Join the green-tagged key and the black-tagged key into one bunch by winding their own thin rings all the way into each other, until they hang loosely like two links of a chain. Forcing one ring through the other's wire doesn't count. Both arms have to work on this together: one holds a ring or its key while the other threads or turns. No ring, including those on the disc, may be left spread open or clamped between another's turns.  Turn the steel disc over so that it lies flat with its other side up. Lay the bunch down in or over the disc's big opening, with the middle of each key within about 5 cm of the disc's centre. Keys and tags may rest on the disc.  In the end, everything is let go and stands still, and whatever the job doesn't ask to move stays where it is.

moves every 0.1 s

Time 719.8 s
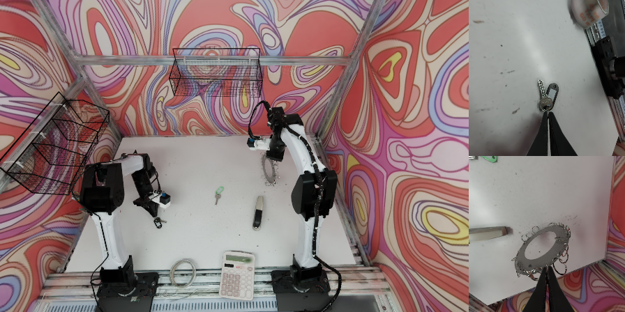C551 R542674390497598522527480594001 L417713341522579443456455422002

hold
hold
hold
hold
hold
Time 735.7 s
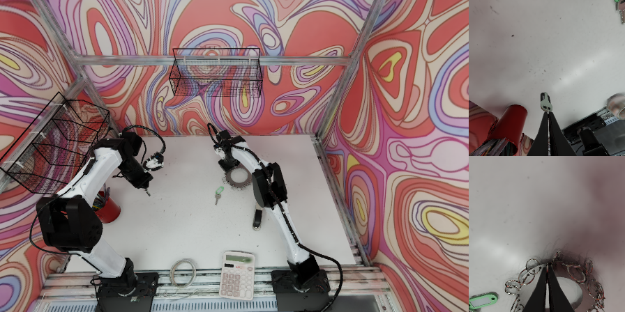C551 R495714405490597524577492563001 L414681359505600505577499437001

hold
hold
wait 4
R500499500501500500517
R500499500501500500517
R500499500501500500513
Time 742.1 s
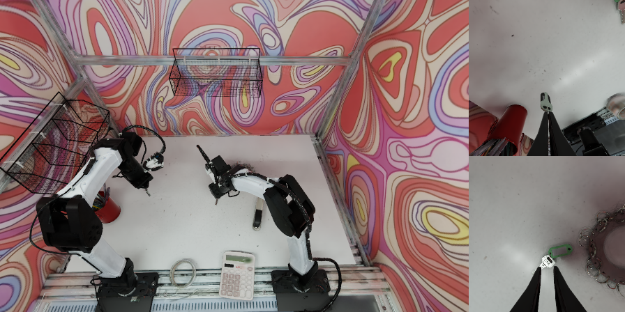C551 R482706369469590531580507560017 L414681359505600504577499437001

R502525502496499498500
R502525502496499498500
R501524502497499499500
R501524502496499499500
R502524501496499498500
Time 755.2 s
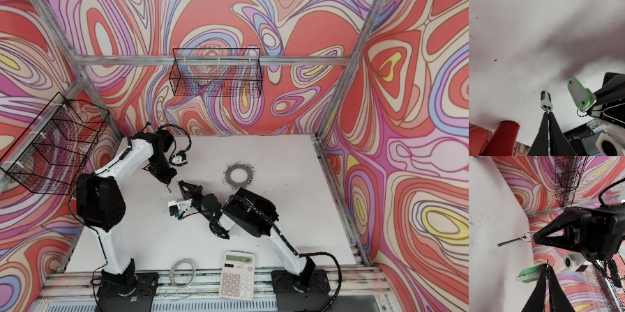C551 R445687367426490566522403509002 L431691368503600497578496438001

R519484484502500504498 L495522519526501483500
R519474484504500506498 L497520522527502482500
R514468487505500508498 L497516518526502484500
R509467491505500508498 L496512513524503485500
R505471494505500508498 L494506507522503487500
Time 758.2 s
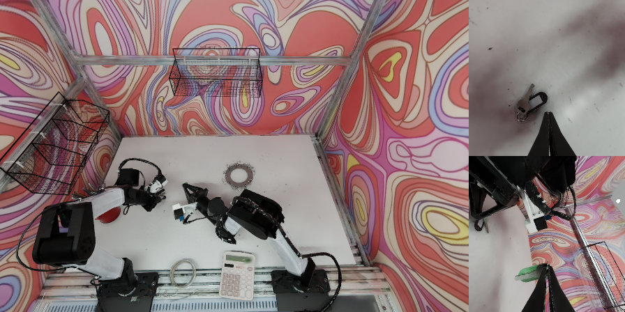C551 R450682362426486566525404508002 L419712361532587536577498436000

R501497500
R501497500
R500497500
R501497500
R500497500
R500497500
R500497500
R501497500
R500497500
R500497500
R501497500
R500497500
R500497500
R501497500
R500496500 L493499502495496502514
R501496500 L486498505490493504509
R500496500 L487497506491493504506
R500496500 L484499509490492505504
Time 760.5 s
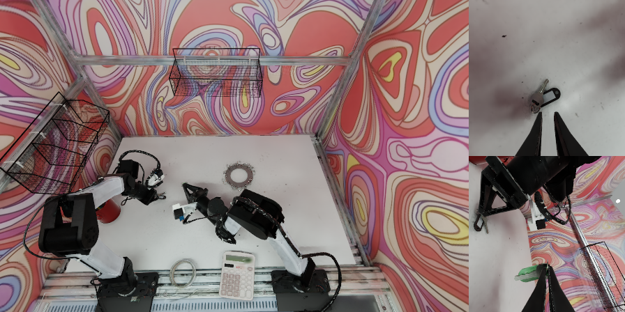C551 R450682362426486566525404508002 L414711364525593527583494444017

R501497500 L486505503490493504500
R501497500 L486504505490493504500
R501497499 L486505504490493504500
R501497499 L489505501492495503500
R501497499 L491505499494496503500
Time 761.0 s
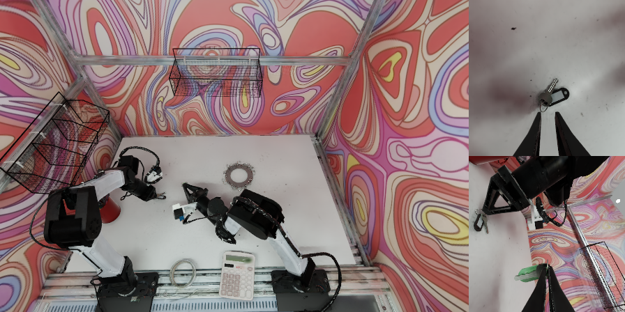C551 R450682362426486566525404508002 L411711365521596520586492450020

R501497499 L493504498495497502500
R501497499 L494504499496497502500
R501497499 L494503501497497502500
R501497500 L494503502497498502500
R501497500 L495503501
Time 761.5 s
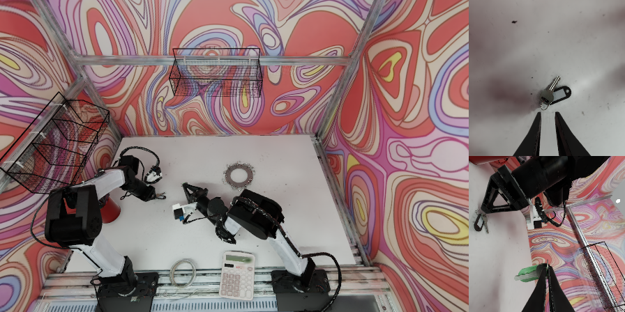C551 R450682362426486566525404508002 L410712365519597518587492451020

R501497499 L496502500
R501496499 L498501499
R501496499
R501496500
R501496500
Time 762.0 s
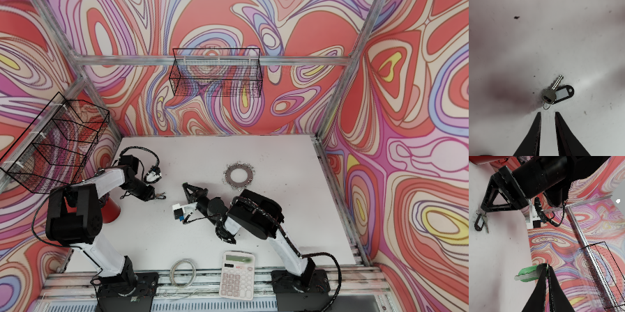C551 R450682362426486566525404508002 L409712365518597516587492452020

R501496499
R501496499
R501496499
R501496500
R501496500
R501496500
R500496499
R500496499
R501496500
R501496500
R501496500
R500496499
R500496499
R501496499 L501503501
R501496500 L501505501
R501496500 L501508502
R501496500 L502508502
R501496499 L502509503
R500496499 L502510502
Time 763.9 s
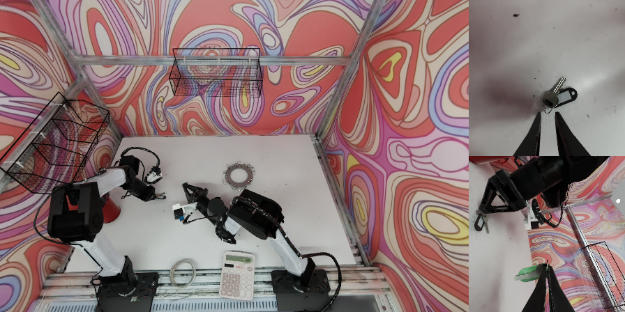C551 R450682362426486566525404508002 L409714365518597516587492452020

R501496499 L502508500
R501496500 L503507498
R501496500 L503505497
R501496500 L503505496
R500496499 L503505496
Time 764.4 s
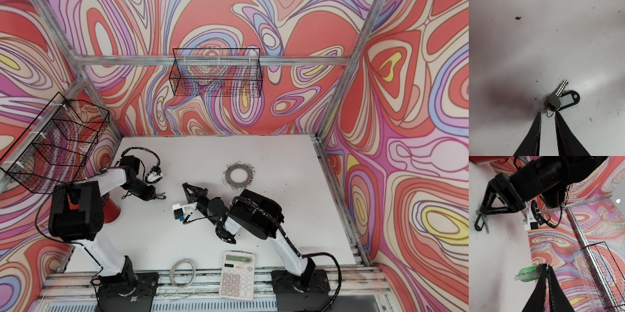C551 R450682362426486566525404508002 L409715367518597517587492452020

R501496499 L503505496
R501496499 L502504496
R501496500 L501503497
R501496500
R501496500
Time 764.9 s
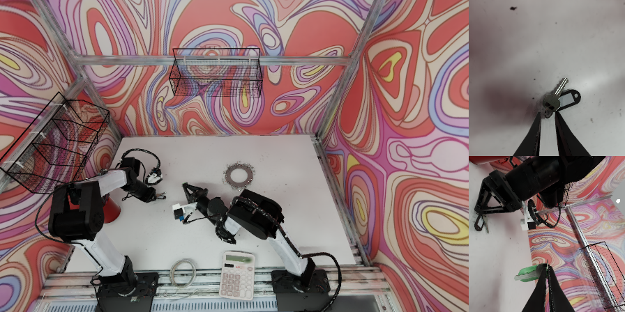C551 R450682362426486566525404508002 L409716365518597516588492453020

R500496499
R500496499
R501496500
R501496500
R501496499
R500496499
R501496499
R501496500
R501496500
R501496500
R500496499
R500496499
R501496500
R501496500
R501496500
R500496499
R500496499 L501499500
R501496500 L501498500500500500495
R501496500 L502498499501500500495
R501496500 L501497499500499500493
R500496499 L502497499
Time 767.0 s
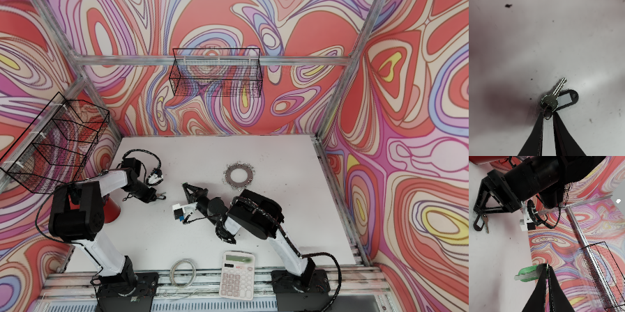C551 R450682362426486566525404508002 L410717365518597516587491452013

R501496500 L501495501
R501496500 L501494501
R501496500 L501494500
R500496499 L501494500
R500496499 L501495500
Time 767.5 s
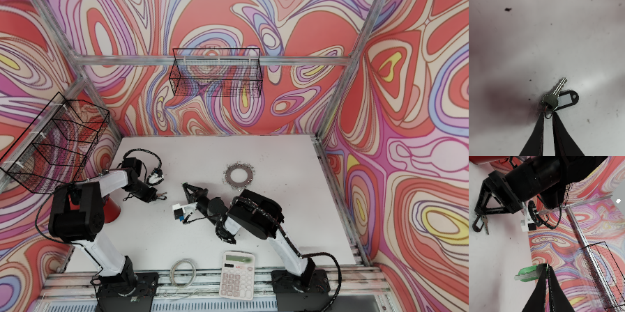C551 R450682362426486566525404508002 L411716365518597516588491453012

R500496499 L500495499
R501496500 L500496499
R501496500 L499496499
R501496500 L499496499
R500496499 L499497499
R500496499
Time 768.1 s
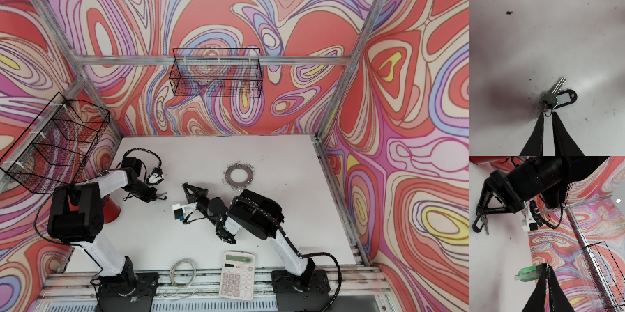C551 R450682362426486566525404508002 L411715365518597517588492453012

R501496500
R501496500
R501496500
R501496499
R500496499
R501496500
R501496500
R501496500
R500496499
R500496499
R501496500
R501496500
R501496500
R500496499
R500496499
R501496500
R501496500
R501496500
R500496499
R500496499
R501496500 L500498501503494495500
R501496500 L501496501506488491500
R501496500 L502496501508484486508
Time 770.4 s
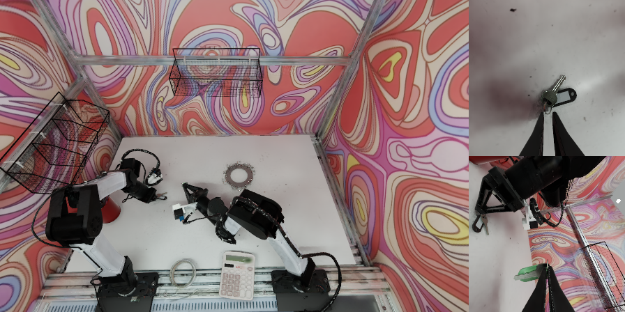C551 R450682362426486566525404508002 L411715364520596519590490458013

R500496499 L502496503509481484508
R500496499 L502497506511480483505
R501496500 L504498507511479482500
R501496500 L504498509512479482500
R501496500 L503497512513479482500
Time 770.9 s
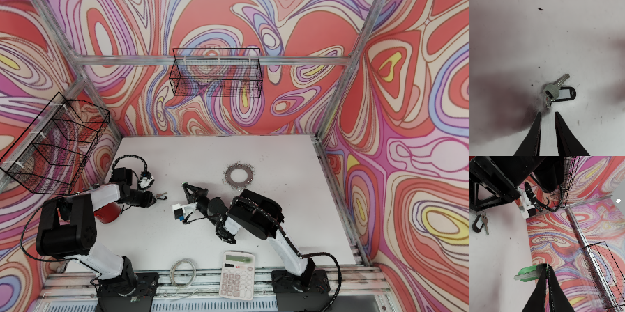C551 R450682362426486566525404508002 L410716361529590533595476481019

R500496499 L503497513511486486500
R500496499 L503497514509492491500
R501496500 L504497516507497494500
R501496500 L504500513505499496500
R501496500 L504502508503500497500
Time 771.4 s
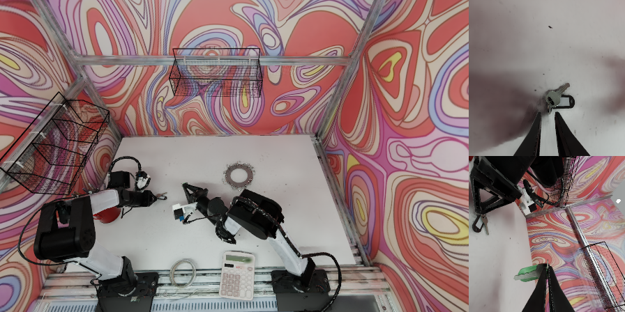C551 R450682362426486566525404508002 L410715364531585543595470490019

R500496499 L504503506502500497500
R501496500 L504504504502501497500
R501496500 L504504504
R501496500 L504504503
R500496499 L503504501
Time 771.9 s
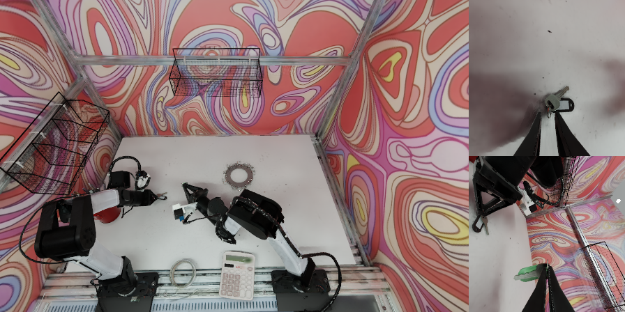C551 R450682362426486566525404508002 L411715365532584544595469490019

R500496499 L502503500
R501496500 L501501500
R501496500 L501501501
R501496500
R500496499
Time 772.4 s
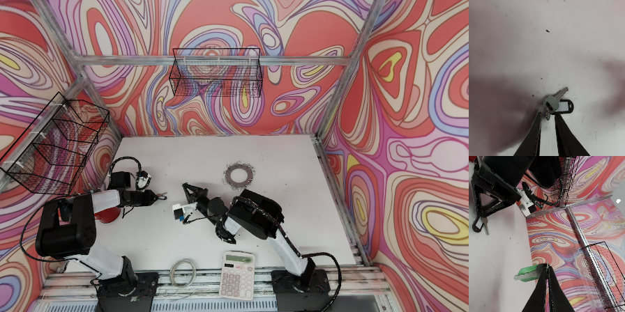C551 R450682362426486566525404508002 L411716366534583544594468489019

R500496499
R501496499
R501496500
R501496500
R501496500
R500496499
R501496499
R501496500
R501495500
R500495500
R500496499
R500496499
R501496500
R501495500
R501496500 L500500499499500501481
R501496499 L499500499499500501481
R501496499 L499500499499500501494
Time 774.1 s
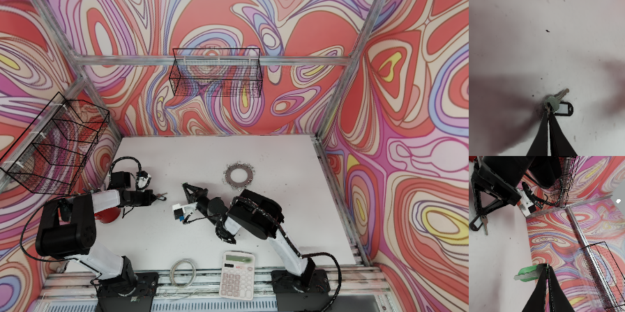C551 R450682362426486566525404508001 L411716366534583544594468489002

R501496500
R501496500
R501496500
R500496499
R500496499
R501496499
R501496500
R501496500
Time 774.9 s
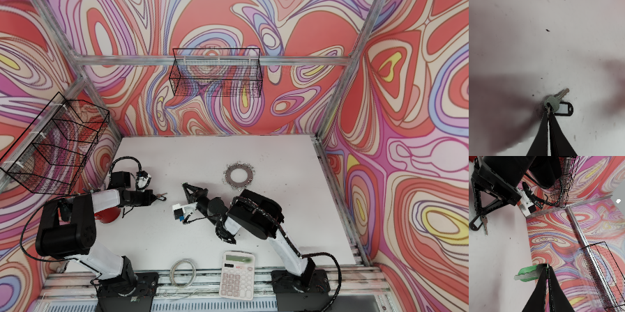C551 R450682362426486566525404508001 L411716366534583544594468489002

R501495500
R500496499
R500496499
R501495500
R501495500
R501495500
R500495499
R500495499
R501496500
R501496500
R501495500
R500496499
R500496499
R501496500
R501496500
R501496500
R500496499
R500496499
R501495500
R501495500
R501496500 L501494501504500503499
R500496499 L501489501507501506499
R500496500 L503484503509501508499
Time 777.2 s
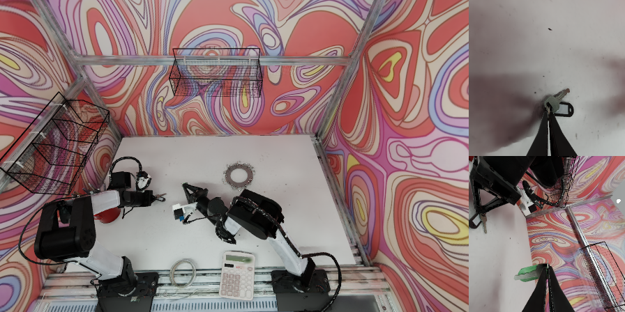C551 R450682362426486566525404508001 L411715364529585545596473489002

R501496500 L506480507512502508499
R501496500 L508477514516503508499
R500496500 L509477518519503506499
R500496499 L510475524522504505499
R500496499 L512473530525505504499
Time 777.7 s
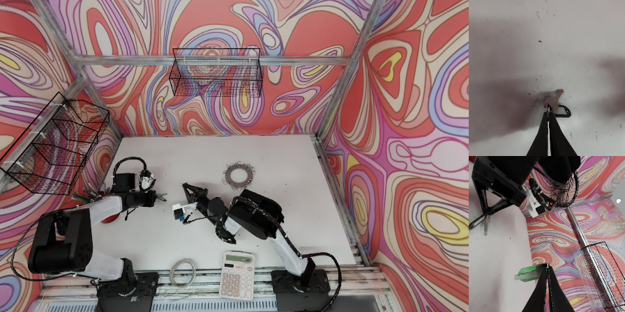C551 R450682362426486566525404508001 L413711366523581553597484483002

R501496500 L514469534527505504499
R501496500 L515467535529506504499
R501496500 L515464536530506503499
R500496499 L516462536531506503499
R500496499 L512466530525505502499
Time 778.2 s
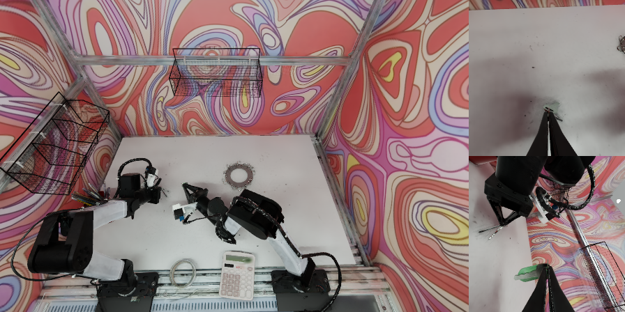C551 R450682362426486566525404508001 L418705373522569569597495474002

R501496500 L508472524519504500499
R501495500 L504478517514502499499
R501495500 L504483513511502499499
R500496499 L505485511510502499499
R500495499 L504486510509502499499
